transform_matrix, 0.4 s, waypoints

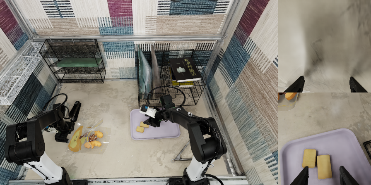R 339 -104 91, 22 70 -68, 97 -25 5, 49. L 275 368 21, 0 3 -100, 99 -13 -1, 70. Camera -123 -68 909, 63 0 -77, -2 -100 -2
right matrix: 0.133 0.967 0.216 0.339 0.667 -0.248 0.703 -0.104 0.733 0.050 -0.678 0.091; gripper: 0.049
left matrix: 0.131 0.991 -0.003 0.275 0.991 -0.131 0.029 0.368 0.029 -0.007 -1.000 0.021; gripper: 0.070

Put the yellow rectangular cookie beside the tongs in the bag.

right matrix: 0.134 0.984 0.117 0.340 0.675 -0.177 0.716 -0.136 0.725 -0.017 -0.688 0.089
left matrix: 0.130 0.992 -0.004 0.275 0.991 -0.130 0.028 0.368 0.028 -0.007 -1.000 0.021
